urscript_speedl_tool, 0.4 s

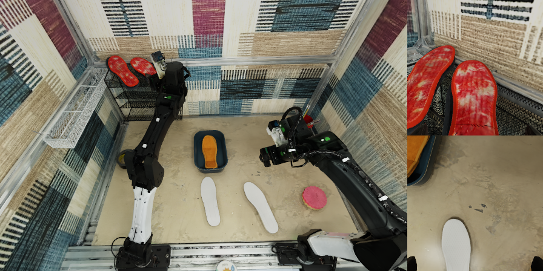R 251 611 392, -13 88 46, 96 0 29, 92. L -211 441 700, -63 3 78, 77 -9 63, 76. Camera 866, -2 78 63, 100 2 0

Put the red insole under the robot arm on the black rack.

speedl(in_tool([0.000, 0.000, 0.000, 0.00, 0.00, 0.00]), a=5) # right
rq_move(0) # right
speedl(in_tool([0.000, 0.002, -0.076, -0.01, -0.01, 0.01]), a=5) # left
rq_move(43) # left
